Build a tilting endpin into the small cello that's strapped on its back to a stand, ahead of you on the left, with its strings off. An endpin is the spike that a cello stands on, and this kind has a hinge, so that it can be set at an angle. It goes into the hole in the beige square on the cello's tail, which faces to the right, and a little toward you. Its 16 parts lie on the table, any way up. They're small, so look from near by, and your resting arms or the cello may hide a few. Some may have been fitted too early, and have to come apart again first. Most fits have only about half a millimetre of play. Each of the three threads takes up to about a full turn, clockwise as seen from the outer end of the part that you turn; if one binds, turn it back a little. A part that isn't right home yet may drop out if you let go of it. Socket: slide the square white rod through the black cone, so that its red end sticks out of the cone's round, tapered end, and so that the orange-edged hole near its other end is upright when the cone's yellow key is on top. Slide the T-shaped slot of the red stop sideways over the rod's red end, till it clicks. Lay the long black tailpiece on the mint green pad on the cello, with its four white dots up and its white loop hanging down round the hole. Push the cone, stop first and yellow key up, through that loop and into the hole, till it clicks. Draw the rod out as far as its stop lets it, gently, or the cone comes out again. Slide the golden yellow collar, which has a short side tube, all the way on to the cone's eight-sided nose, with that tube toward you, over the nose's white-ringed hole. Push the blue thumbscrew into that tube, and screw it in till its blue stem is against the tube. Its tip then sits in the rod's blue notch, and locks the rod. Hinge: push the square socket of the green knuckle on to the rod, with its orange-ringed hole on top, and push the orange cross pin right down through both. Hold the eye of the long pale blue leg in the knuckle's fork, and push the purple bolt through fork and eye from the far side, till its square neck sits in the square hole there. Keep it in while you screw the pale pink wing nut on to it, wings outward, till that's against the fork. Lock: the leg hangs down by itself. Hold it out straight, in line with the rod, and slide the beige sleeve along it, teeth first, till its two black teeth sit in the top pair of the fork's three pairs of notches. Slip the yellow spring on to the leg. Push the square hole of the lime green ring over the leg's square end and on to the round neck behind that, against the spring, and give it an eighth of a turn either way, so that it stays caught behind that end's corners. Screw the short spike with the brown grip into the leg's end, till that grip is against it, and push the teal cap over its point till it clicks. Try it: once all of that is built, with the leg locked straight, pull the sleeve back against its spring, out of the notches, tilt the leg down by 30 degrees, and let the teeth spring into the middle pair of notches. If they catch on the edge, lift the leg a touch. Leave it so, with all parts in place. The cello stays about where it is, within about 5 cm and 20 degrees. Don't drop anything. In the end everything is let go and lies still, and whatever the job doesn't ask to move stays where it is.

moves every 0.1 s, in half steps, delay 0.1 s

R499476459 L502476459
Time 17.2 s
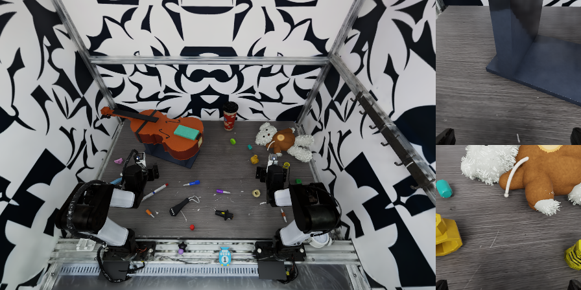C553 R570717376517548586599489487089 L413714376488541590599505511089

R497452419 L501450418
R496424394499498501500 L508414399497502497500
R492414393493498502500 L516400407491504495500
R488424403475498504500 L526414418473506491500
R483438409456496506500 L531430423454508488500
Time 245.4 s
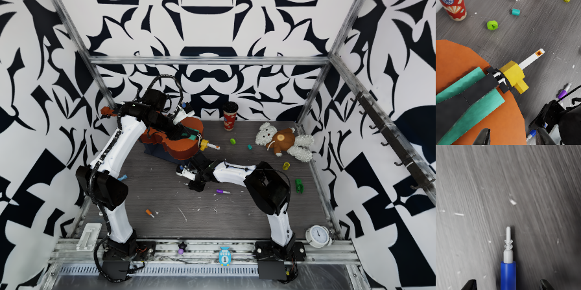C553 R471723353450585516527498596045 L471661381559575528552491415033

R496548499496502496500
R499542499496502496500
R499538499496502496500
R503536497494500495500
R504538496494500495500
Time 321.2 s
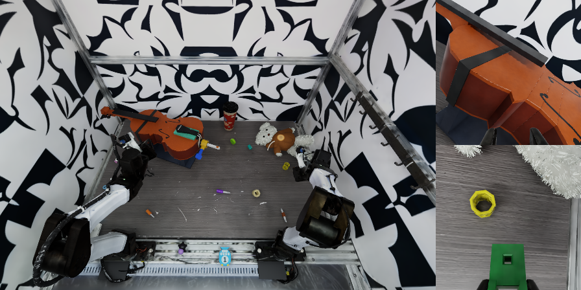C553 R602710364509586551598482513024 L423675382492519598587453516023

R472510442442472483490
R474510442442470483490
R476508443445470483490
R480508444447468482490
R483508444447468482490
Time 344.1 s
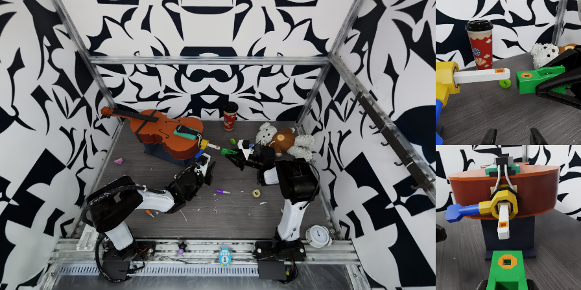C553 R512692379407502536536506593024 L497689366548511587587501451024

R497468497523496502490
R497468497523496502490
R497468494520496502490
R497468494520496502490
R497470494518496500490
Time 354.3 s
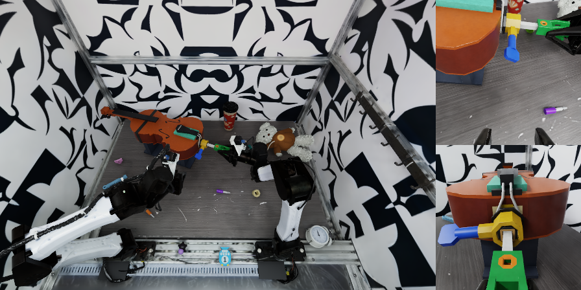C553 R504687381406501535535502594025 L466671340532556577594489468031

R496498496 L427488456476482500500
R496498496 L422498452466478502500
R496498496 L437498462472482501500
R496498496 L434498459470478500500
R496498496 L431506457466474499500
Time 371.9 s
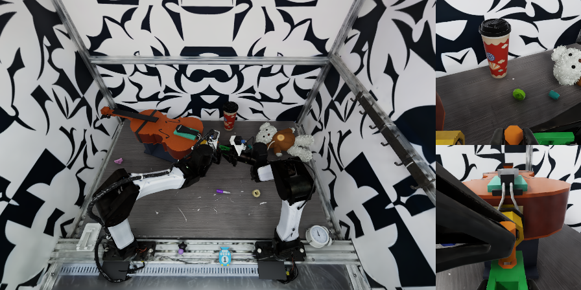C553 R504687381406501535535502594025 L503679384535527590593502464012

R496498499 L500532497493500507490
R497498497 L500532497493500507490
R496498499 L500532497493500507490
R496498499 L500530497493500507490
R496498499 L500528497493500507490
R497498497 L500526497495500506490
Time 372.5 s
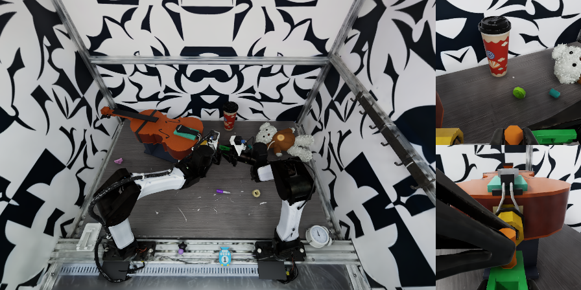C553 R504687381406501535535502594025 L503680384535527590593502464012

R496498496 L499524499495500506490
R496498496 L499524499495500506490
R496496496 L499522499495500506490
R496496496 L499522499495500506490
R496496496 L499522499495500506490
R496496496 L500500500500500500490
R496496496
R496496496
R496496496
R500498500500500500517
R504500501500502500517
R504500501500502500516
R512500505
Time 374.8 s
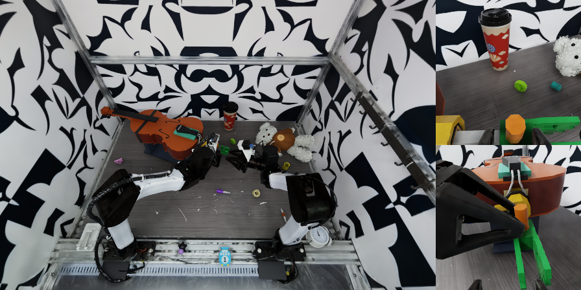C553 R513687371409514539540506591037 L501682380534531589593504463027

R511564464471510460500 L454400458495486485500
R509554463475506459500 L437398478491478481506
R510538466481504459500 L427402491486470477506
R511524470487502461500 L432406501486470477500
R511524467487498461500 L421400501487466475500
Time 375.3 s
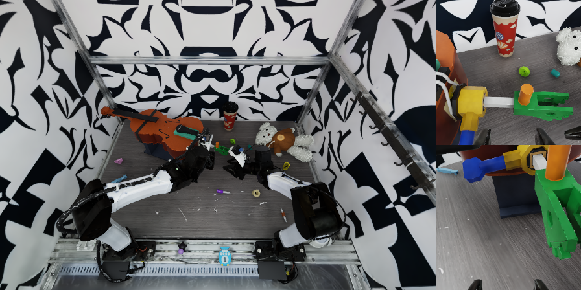C553 R511696365417541537545510589037 L494674372529541586595499469032

R514528464487498458500 L409404499486464474500
R514524464488496462500 L416412497489468477500
R515522462489494461500 L412414493489466474500
R515520462491492459500 L409418491489464474500
R515514468493494466500 L420426490492468476500
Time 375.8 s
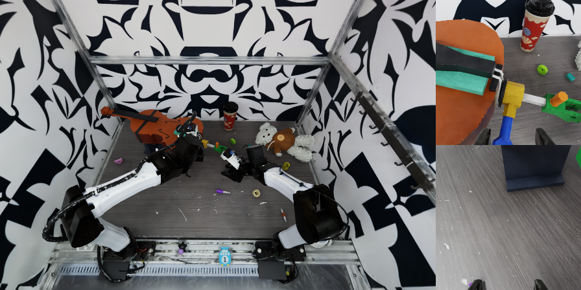C553 R509701360427561530543507590037 L480667372517552584599489487032

R517516464491490462500 L414428487490464475500
R521522462489490458500 L409432485489462474500
R518518468491490465500 L423436490493468475500
R518526465488488462500 L419442486493466472500
R522534461485486457500 L417448482491464471500
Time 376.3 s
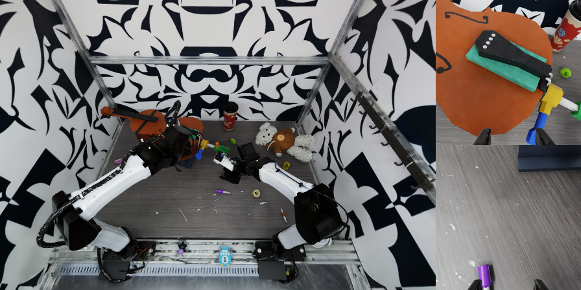C553 R508702355439575524537501593037 L465663371504562579598483509032

R519532458485480451500 L408454482490458469500
R520530456486478450500 L407456484490454467500
R525536455487476448500 L411462482490454467500
R527546452486476447500 L414468482490454467500
R525566460486480455500 L421472483491456468500
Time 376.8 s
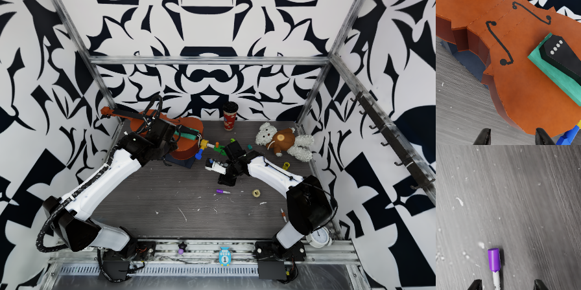C553 R506707350458590513524497597037 L448663369491572568589475537032

R521582471488486465500 L427476483494458471500
R523572480492492476500 L447472487497466476500
R523546486495496485500 L447474487497466476500
R523522489497496492500 L441476490499462475500
R521508492 L430488494496454475500
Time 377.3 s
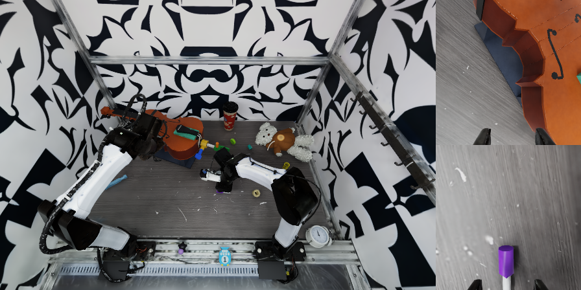C553 R505718346472596506517498599037 L435665366485581557574471560032

R521508489 L429494492493452475500
R521508489496498496500 L432496495493452475500
R522508488496498496500 L433496494493454475500
R521506489496500496500 L435500495496452475500
R515502492 L436502496496452475500
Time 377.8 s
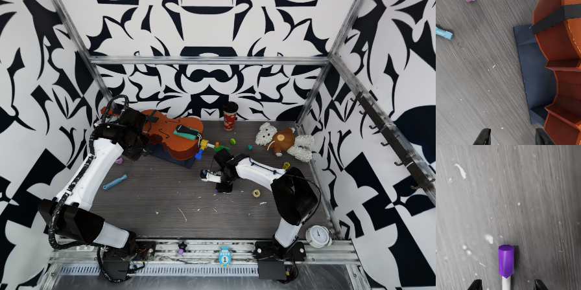C553 R506719346473596506515498599037 L420670365480589542549472583032

R510496495 L438506498496452478500
R507496498 L438510500496452478500
R504494498 L439514502497452479500
R503494497 L441518503497452479500
R500494500 L439522505499452480500
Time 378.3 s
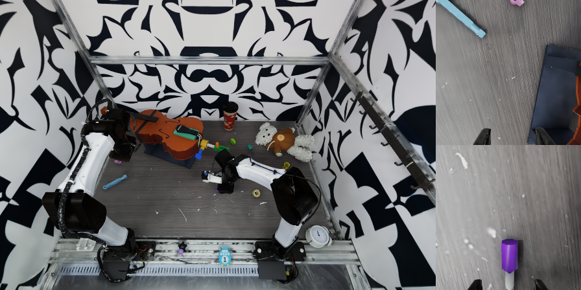C553 R508719345475597504515500599037 L406677363481595526517477596032

R500494500 L439530505499452480500
L438536503498452482500
L439544505496452483500
L458530508501464487500
L458534508499466489500
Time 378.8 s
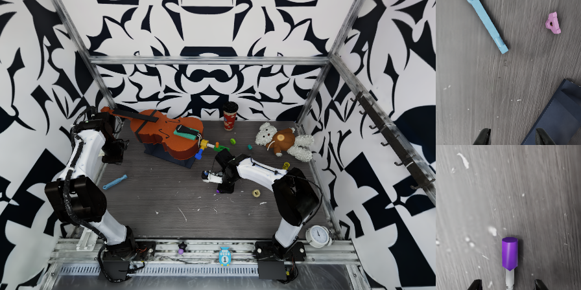C553 R508719345474597505515499599037 L394687362487598513486485598032

L455536505502464489500
L456532504502466491500
L453542501500464492500
L452544502501464490500
L456538501500466492500
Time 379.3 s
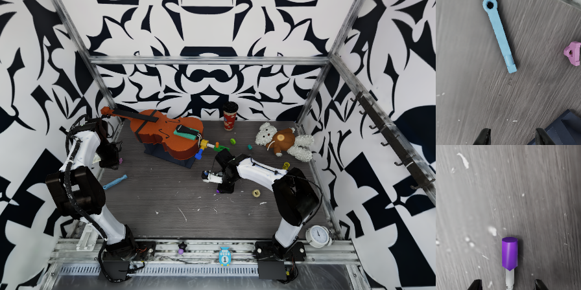C553 R508719345474597505515499599037 L386697361492600506466492594032

L455548497500466492500
L462548498501468493500
L462550495501468493500
L467534500501474496500
L476528505504482498500
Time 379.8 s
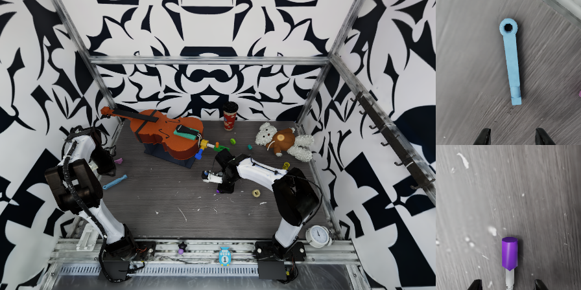C553 R508719345474597505515499599037 L379709358499600499448500585032

L485522508507488501500
L488524505506490503500
L486520506504490501500
L485516508506490503500
L485512508506490503500
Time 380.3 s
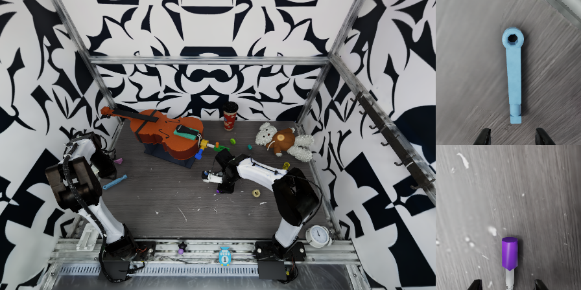C553 R508719345474597505515499599037 L377715358501600499444501583032

L488510505504492501500
L486510506504492501500
L488512505503492503500
L489508503503492503500
L489500503503494503500
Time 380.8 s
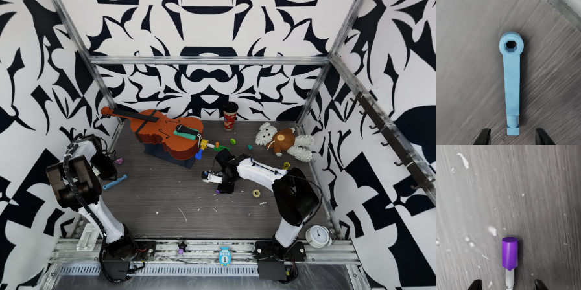C553 R508719345474597505515499599037 L377719358501600499442501582032

L490494505504494504500
L490492505503494503500
L492492503503494503500
L490492502503494503500
L492492503
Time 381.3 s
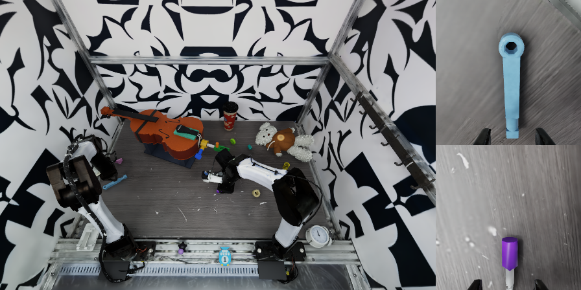C553 R508719345474597505515499599037 L377720358501600499441501581032

L492492503
L494492503
L496492504
L496492504
L496492504
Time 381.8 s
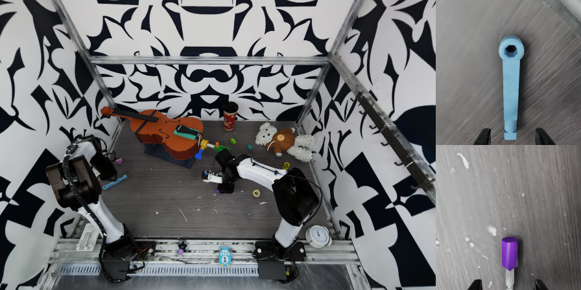C553 R508719345474597505515499599037 L376719358501600500440501580032

L496492504
L496492504
L497494503
L497494503
L499496501
L499496501
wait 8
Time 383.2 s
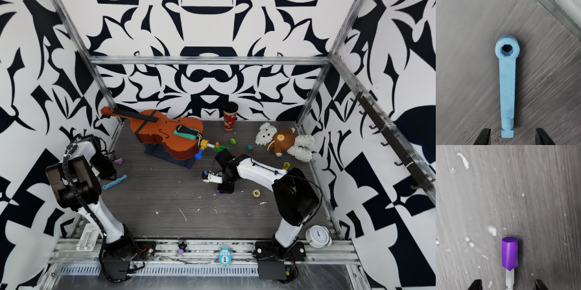C553 R508719345474597505515499599037 L375719359500600501440500580032

hold
R496520502
R496534502
R496538502
R496542502
R493544505
R494548503
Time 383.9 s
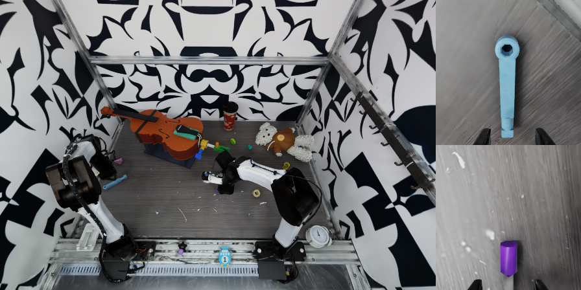C553 R508721345473596506515498599037 L375719359500600501440500580032

R496546502
R496540499
R494538500
R496540499
R497542497
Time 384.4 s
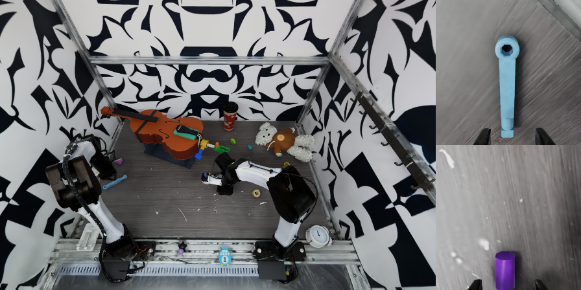C553 R507725346473596507515497599037 L375719359500600501440500580032

R498536496
R498530496
R498524496
R500524494496502496500
R500524494496502496500
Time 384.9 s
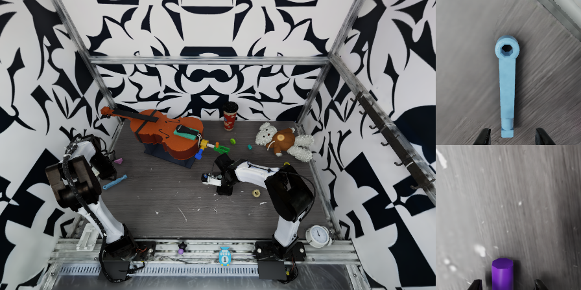C553 R507727347473596507515497599037 L375719359500600501440500580032

R501524493496500496500
R501522493496500496464
R500514494497500497464
R499504499499500499485
R499504499499500499486
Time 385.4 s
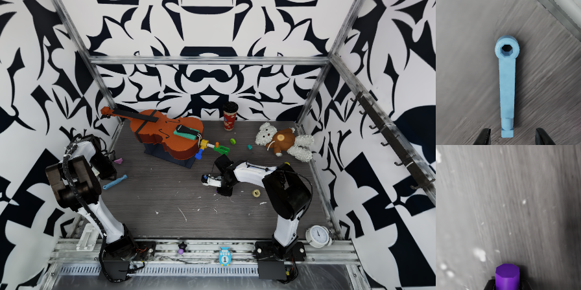C553 R507730346474596506516499599015 L375719359500600501440499580032

R499504499499500499486
R499504499
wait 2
R501504499
hold
R500504497
R499504499
hold
R500472497
R501442496500504500490
R501436490497520497490
R502434489497536497490
R504444487500548497490
R506452487501554496490
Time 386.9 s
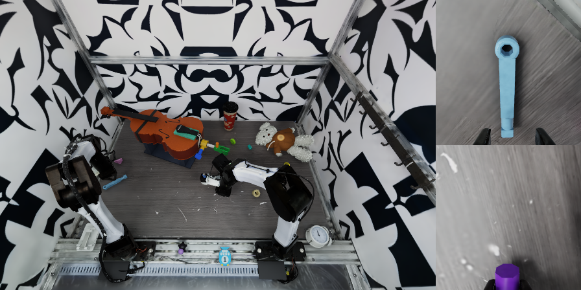C553 R506726343476597504524502597015 L375719359500600501440499580032

R511460488501558496490
R514466488503560494490
R516472488503562494490
R519474485503562494490
R521476486504564496490
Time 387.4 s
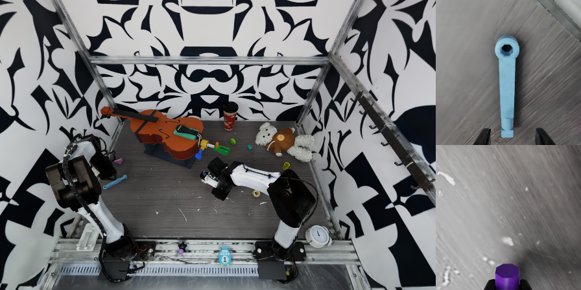C553 R505723339482598508553503584015 L375719359500600501440499580032

R519474488506564497490
R519474491508564500490
R519474491510564501490
R519476493510564501490
R518474495513564501490
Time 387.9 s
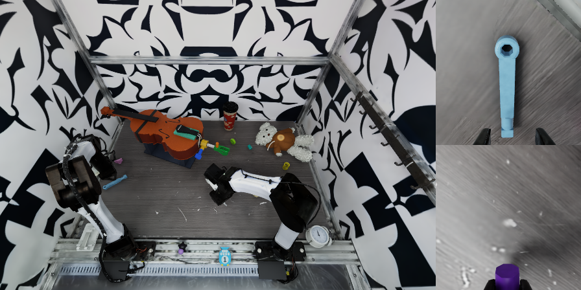C553 R506723334489599512579501561015 L375719359500600501440499580032

R517476496514564502490
R520478496516562503490
R521478497516562506490
R521478500517564508490
R516488503519562509490
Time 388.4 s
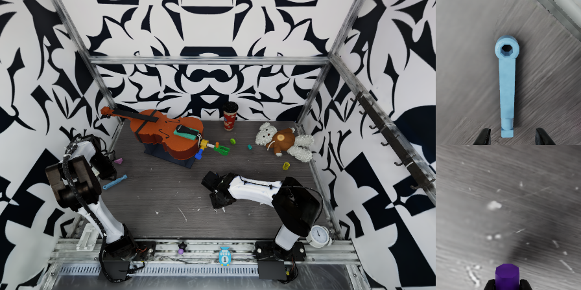C553 R508724329495598517595499531015 L375719359500600501440499580032

R513494506520558510490
R511494512519546509490
R508492518517532508490
R503490524516520506490
R501494523516510503490
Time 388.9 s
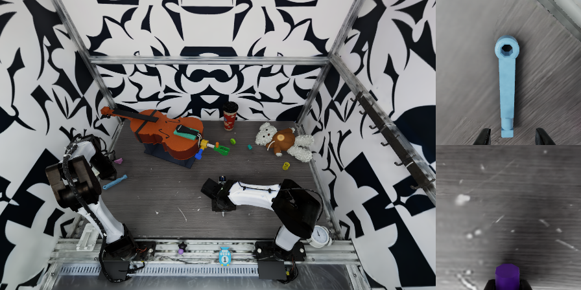C553 R509727327498598522600501504015 L375719359500600501440499580032

R504498520513506501490
R505502518511504499490
R507506517510504498490
R508504518510504498490
R507498517510504498490
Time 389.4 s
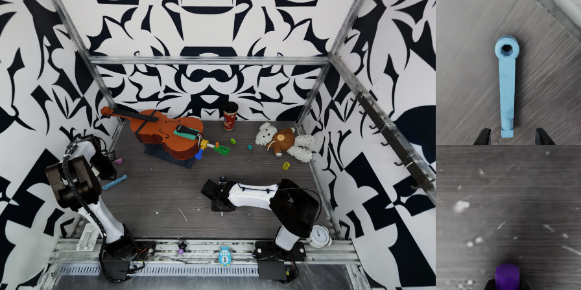C553 R509729328497597524600502502015 L375719359500600501440499580032

R507492517511502499490
R508490518510502498490
R509490517510502498490
R511490515510502498490
R509490514508502500490
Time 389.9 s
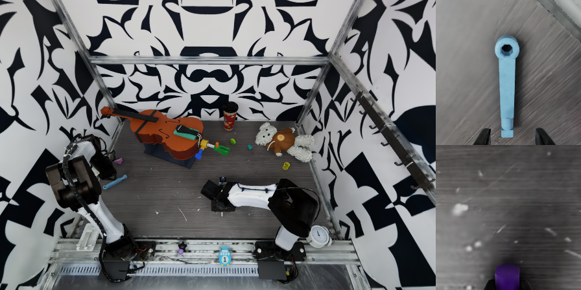C553 R509730328497597525600502501015 L375719359500600501440499580032

R506490511506502500490
R505490507
R503490506
R502490504
R500492503
